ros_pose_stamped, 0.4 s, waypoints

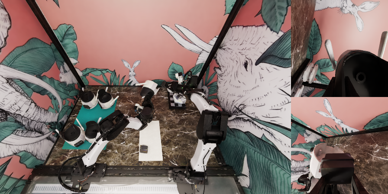R 528 -172 229, 51 79 -33, 35 -55 -76, 41. L 477 -31 137, 100 3 6, -7 38 92, 17. Camera -56 -34 795, 64 3 -77, 6 -100 1
right_pose: {position: {x: 0.5283, y: -0.1717, z: 0.2286}, orientation: {x: -0.816, y: -0.026, z: -0.329, w: 0.475}}
right_gripper: {position: 0.0406}
left_pose: {position: {x: 0.4774, y: -0.0314, z: 0.1374}, orientation: {x: 0.372, y: 0.575, z: 0.416, w: 0.599}}
left_gripper: {position: 0.0167}

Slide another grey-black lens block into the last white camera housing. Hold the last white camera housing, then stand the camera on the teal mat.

right_pose: {position: {x: 0.5314, y: -0.1640, z: 0.2403}, orientation: {x: -0.803, y: -0.042, z: -0.342, w: 0.486}}
right_gripper: {position: 0.0000}
left_pose: {position: {x: 0.4747, y: -0.0387, z: 0.1475}, orientation: {x: 0.353, y: 0.569, z: 0.402, w: 0.625}}
left_gripper: {position: 0.0002}
